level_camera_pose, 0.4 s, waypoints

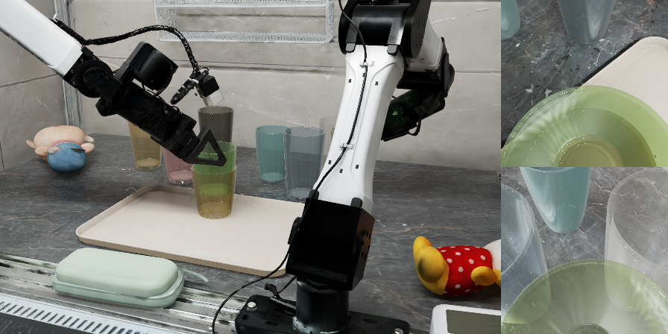R 208 275 1031, -56 55 62, 74 0 68, 91. L -80 279 933, 68 63 37, 48 0 -88, 91. Camera 403, 0 31 95, 100 0 0
R552569508444555562574500568091 L480570483568563537548500412091

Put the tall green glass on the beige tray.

R551572510446557562575499566092 L468556482566563541553500415092
